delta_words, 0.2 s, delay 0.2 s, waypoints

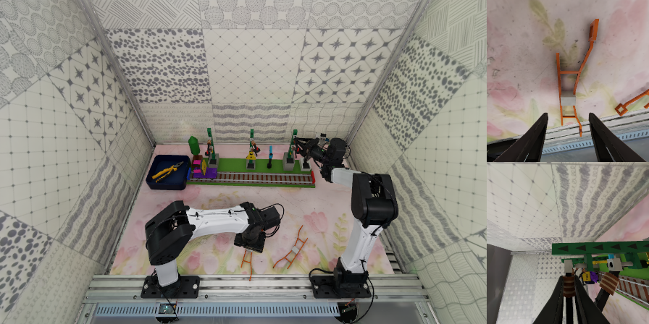R 239 649 671, -70 3 71, 3 100 -1, 16. L 25 820 265, 2 100 0, 96 -2 -29, 59. Camera 878, 0 76 64, 100 0 0

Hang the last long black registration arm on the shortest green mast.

R down 19 tipaway 0 close 16 L up 1 away 1 tipaway 0 open 1
